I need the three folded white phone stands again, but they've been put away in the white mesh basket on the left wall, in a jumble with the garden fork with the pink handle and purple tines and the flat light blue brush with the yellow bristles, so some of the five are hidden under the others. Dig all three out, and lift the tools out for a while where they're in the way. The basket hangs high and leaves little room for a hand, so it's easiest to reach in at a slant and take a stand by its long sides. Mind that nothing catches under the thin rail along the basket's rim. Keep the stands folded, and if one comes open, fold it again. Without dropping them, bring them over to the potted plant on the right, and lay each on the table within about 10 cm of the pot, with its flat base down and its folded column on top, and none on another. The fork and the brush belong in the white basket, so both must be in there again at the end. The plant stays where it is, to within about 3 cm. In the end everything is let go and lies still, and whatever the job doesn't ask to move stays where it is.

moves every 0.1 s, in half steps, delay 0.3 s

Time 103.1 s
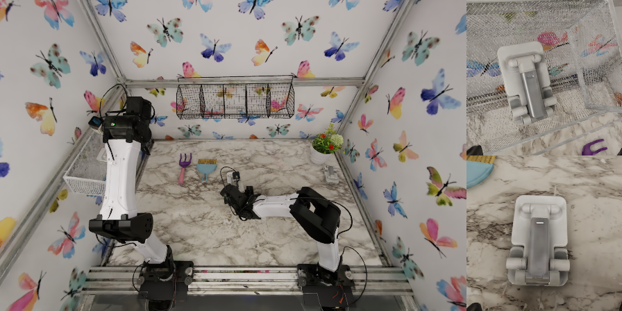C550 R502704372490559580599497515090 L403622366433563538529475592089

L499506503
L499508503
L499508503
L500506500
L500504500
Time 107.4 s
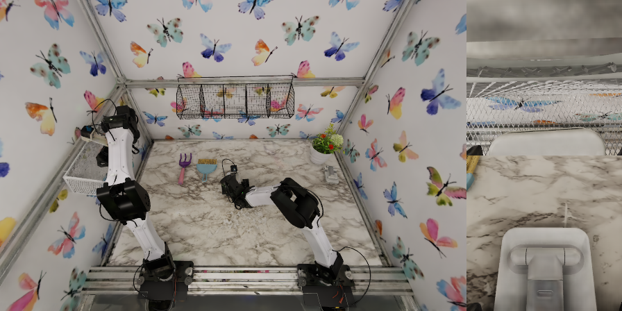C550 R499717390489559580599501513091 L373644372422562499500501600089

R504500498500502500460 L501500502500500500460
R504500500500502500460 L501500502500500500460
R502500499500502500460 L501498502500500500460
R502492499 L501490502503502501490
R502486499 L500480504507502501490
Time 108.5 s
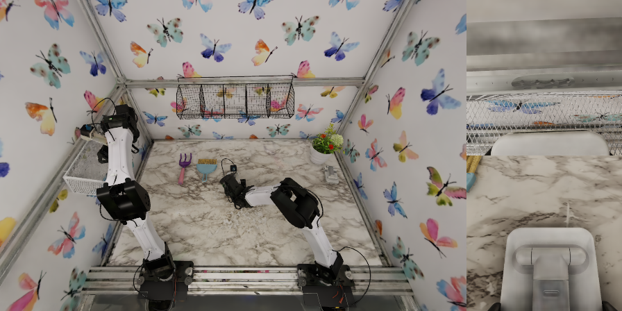C550 R498717390489560579599501513063 L373642372421562501501500600063

R502446499 L526412490527514487490
R503440501 L527428487520520486490
R501442502504500505490 L523462487507518486490
R498438505505502506490 L526474490501524488490
R494434507508500507490 L528476494498530492490
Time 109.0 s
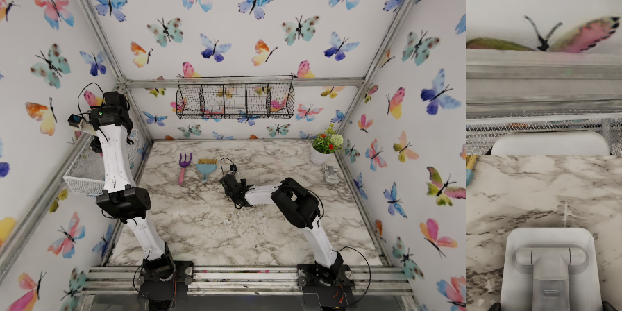C550 R499716389491562578599499513063 L375627373422561516506481598063

R493432508509500509490 L530474493497532495490
R493432508510502511490 L525466488503526496490
R492430511510500511490 L525458484506522499490
R492428511510500511490 L526452479507520501490
R490426511512500512490 L526448479510520502490
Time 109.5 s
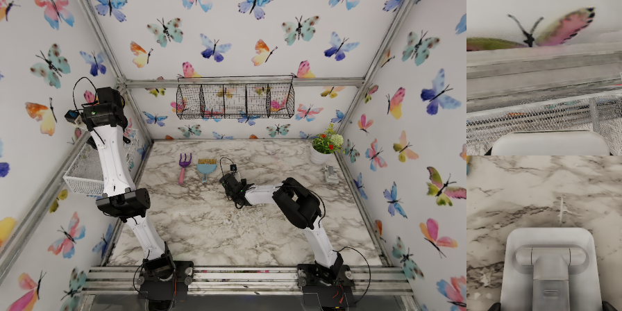C550 R500716389492564577599496513063 L378624374429566524518483597063

R488424512512500512490 L527448478511520504490
R488426512512500512490 L528450480509520505490
R490426511512500512490 L527454483509520505490
R490428511512500512490 L522460490510516502490
R490430511512500512490 L518466492512512501490
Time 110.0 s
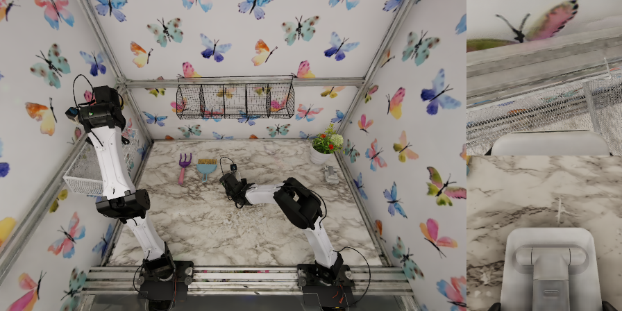C550 R500715388493564576599496513063 L381622372432567530528487595063

R490432511510500513490 L516468492513510500490
R490434511510500511490 L514468493513508500490
R490434511510500511490 L513466494513506500490
R490440511510500511490 L514464496516506501490
R491456509509500509490 L510470493513504500490
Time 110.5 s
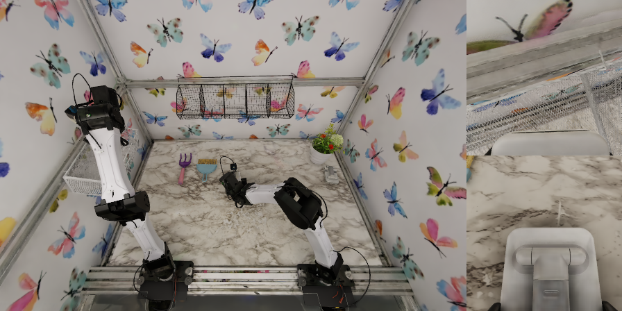C550 R500713388492564577599496513063 L382621371433567531533489594063

R495484504504500505490 L507486497507502501490
R498504501 L504494503
R500510500 L501500506
R500510500 L499502507
R500510500 L500504504
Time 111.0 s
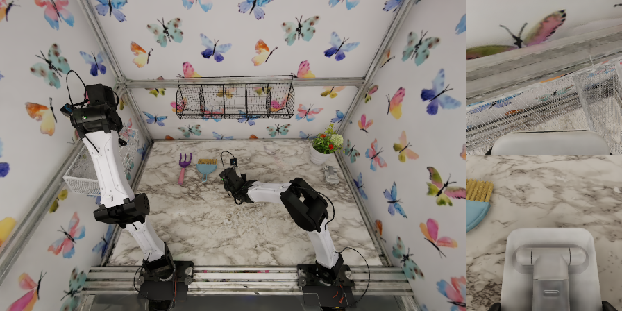C550 R498704390489560579599501513063 L383616370433564537534483592063

R500512500 L500504504
R502512499 L500504504
R502514499
R504514498
R504514498
